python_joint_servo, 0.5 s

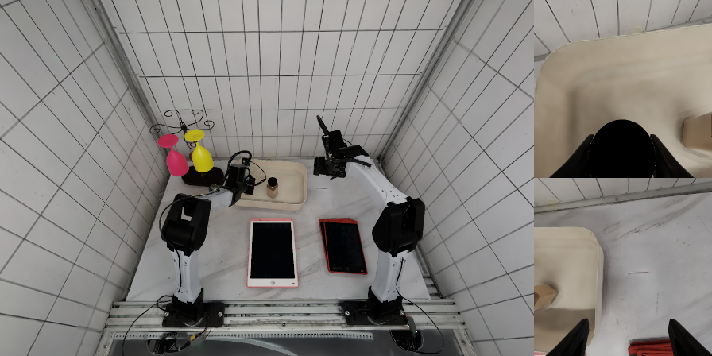R joints 16 113 108 -55 9 21, 482 -189 201, 51 -1 -86, -10 -99 -5, 71. L joints -18 116 72 6 -3 -1, 521 142 90, 76 -22 -62, -28 -96 0, 47. Camera -119 51 892, 63 0 -77, -1 -100 -1
right.servo_j([0.288, 1.981, 1.891, -0.956, 0.163, 0.361])
right.gripper.move(0.071)
left.servo_j([-0.307, 2.029, 1.262, 0.103, -0.044, -0.021])
left.gripper.move(0.047)

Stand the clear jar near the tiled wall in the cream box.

left.servo_j([-0.309, 2.042, 1.265, 0.144, -0.038, -0.015])
left.gripper.move(0.068)
